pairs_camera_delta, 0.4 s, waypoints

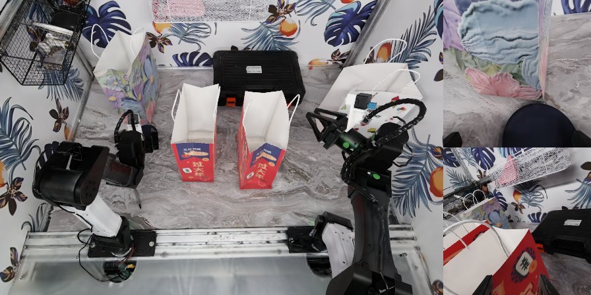R 249 -87 680, -65 -65 40, 70 -32 64, 41. L -302 -57 929, -19 -60 78, 98 -6 19, 94. Camera 837, 0 -50 -87

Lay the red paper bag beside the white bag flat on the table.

R: position x=-9 y=-5 z=+4 rotation rx=+16.5 ry=-1.3 rz=-6.9 grip=-1
